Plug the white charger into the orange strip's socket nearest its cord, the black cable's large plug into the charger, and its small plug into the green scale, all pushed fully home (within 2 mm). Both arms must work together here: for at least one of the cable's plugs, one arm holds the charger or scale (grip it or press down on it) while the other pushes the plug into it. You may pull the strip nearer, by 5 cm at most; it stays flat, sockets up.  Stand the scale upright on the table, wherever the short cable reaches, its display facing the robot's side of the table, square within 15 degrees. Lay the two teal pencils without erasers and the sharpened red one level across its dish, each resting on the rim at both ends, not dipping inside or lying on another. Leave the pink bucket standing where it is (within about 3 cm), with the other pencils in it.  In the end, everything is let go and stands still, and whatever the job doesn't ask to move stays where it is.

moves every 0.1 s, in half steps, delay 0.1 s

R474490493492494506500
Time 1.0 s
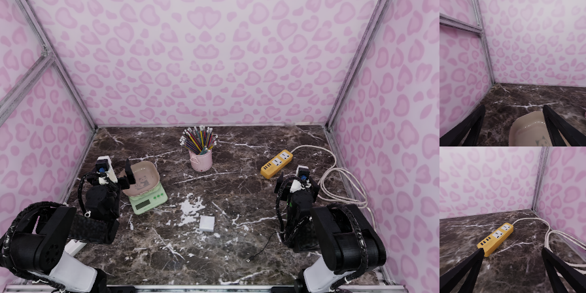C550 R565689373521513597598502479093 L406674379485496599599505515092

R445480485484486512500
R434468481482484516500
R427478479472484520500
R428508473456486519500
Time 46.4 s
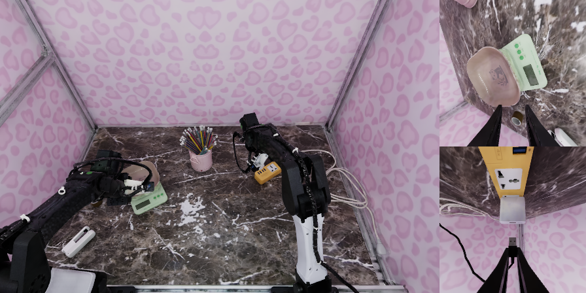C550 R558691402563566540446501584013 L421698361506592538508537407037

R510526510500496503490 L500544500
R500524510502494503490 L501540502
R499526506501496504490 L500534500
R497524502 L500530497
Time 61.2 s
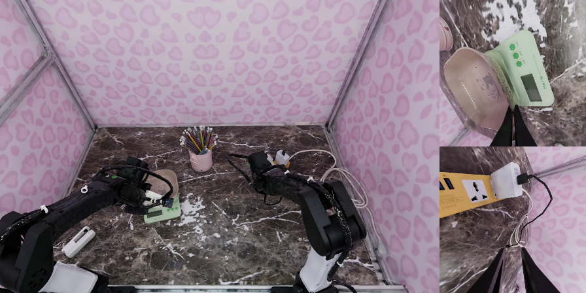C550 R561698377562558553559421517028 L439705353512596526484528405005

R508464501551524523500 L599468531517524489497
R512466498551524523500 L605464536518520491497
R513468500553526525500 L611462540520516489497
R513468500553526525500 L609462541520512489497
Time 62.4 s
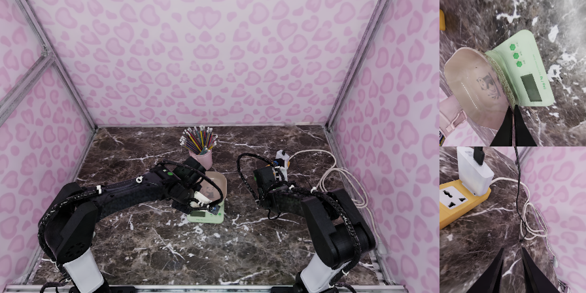C550 R566704370563552557576444467028 L482705354519596522458528414005

R515474503554524526500 L597470574516492488497
R514478504554524526500 L595472578516492488497
R515480503554524526500 L591474579514492489497
R514480504551524526500 L585474578514492489497
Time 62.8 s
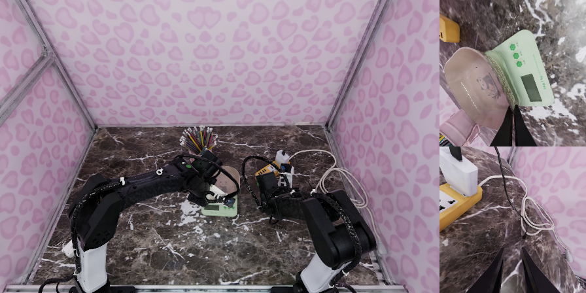C550 R568706367563551558577455455028 L493706361520595522458529414005

R512476508545520521500 L567474562514492489497
R510478510545518521500 L555480551514494489497
R511484507543518519500 L549486543513494490497
R514488504542518520500 L552488546513494490497
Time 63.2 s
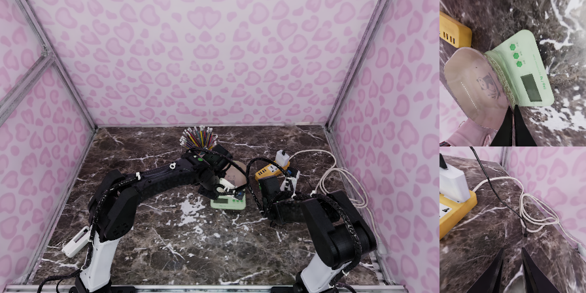C550 R569707366564549560577469444028 L500706367520595523458530414005

R512488506538516519500 L550492544513494490497
R509484508532514515500 L541490536513494490497
R507484509532512515500 L534494530511494491497
R507484509532512515500 L530498525511494491497
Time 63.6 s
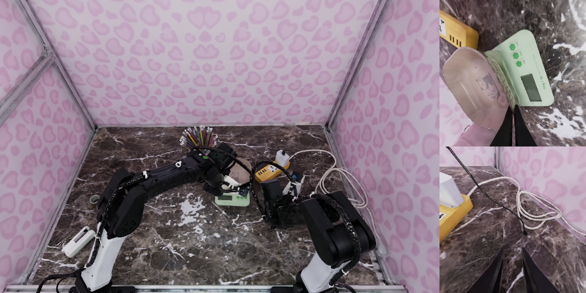C550 R571709365564547561575481436028 L503707370521595525459531415005

R509486505532514515500 L530504525509494493497
R508486507534514517500 L530510525509494493497
R508484507535514515500 L529514523508494494497
R508482507530512512500 L526512520508494494497
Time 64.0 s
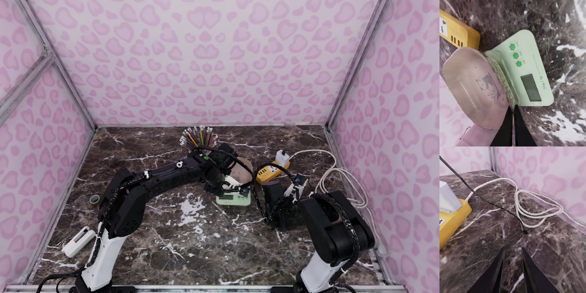C550 R572710364564546561573489432028 L504708371522594526459533415005

R507480509526508510500 L522510518506494495497
R506476511521506507500 L520508515505494496497
R505478509519506505500 L518506514505494496497
R502480509517504505500 L518506514505494496497
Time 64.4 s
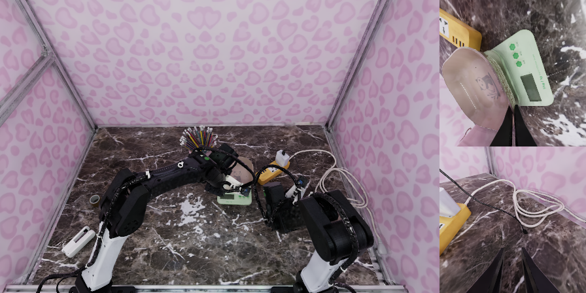C550 R573710364565545562571494430028 L505708372522594526459534415005

R502480509517504505500 L518506514505494496497
R503480508514504502500 L516506513505496496497
R502482506511504501500 L510504510
R504486505508502501500 L505502506
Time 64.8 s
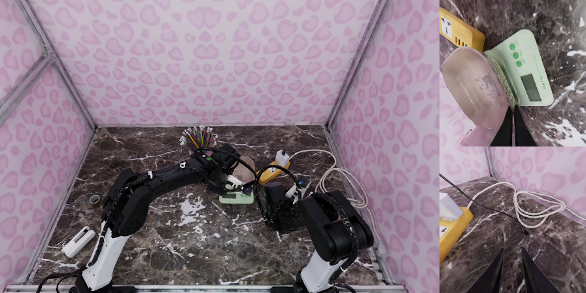C550 R572709365564543563571499429028 L507709373523593528461535415005

R503490500 L505502506
R503492500 L504502505
R500494500 L502502503
hold
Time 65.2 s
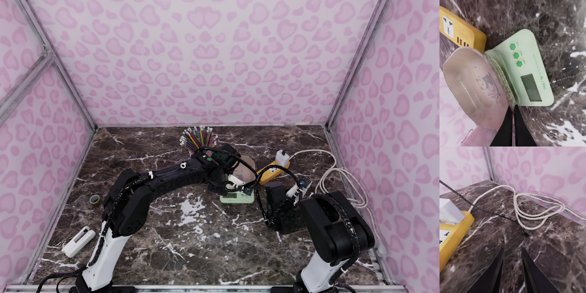C550 R573708365565542564570501429028 L507709373523593529462536415005

hold
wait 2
R510506503485500491500
R518512504474498483500
R528520503463498476500
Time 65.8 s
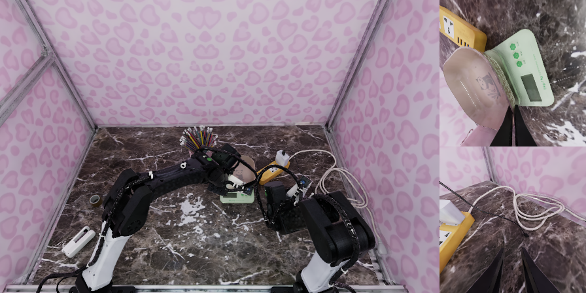C550 R574707365565542563570500428028 L507709373523593529462536415005

R531528501455498472500
R532540495450496469500
R532544492447494468500
R532540498453494473500
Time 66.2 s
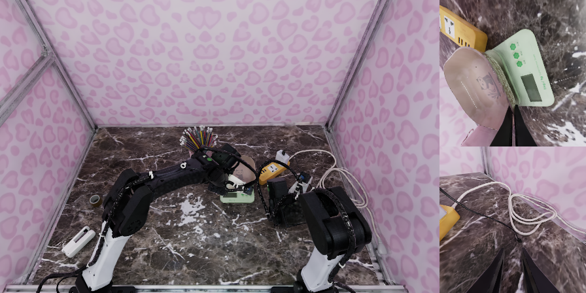C550 R578710366570543556568480430028 L508709374523593529462537415005

R529532505461496477500
R524524511471496482500
R517520509477496487500
R515518509483496491492
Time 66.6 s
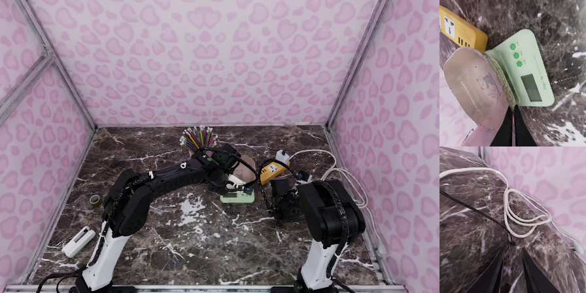C550 R583714366574545550566462435028 L508709374523593529462537415005

R513516510488498494492
R514516514492498496495
R512518516493498498500
R510516515494496499500
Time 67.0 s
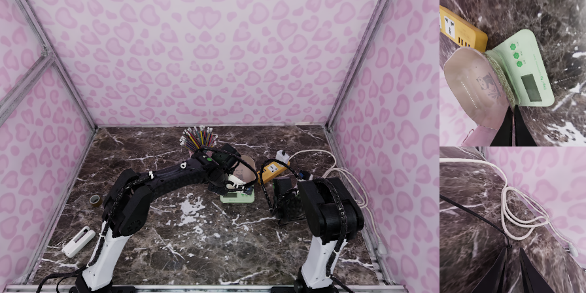C550 R585715366576545547565456438021 L508709374523593529462537415005

R504514515496496501500
R498512514
R496514514497496502500
R494514512497496502500
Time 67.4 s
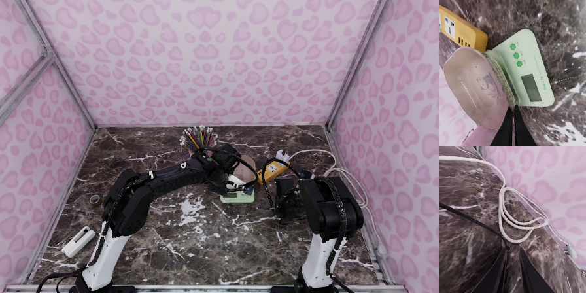C550 R587715367577544547564455438021 L508709374523593530462537415005

R494516512495496504500
R494516512495496504500
R495514509497496502500
R497510502
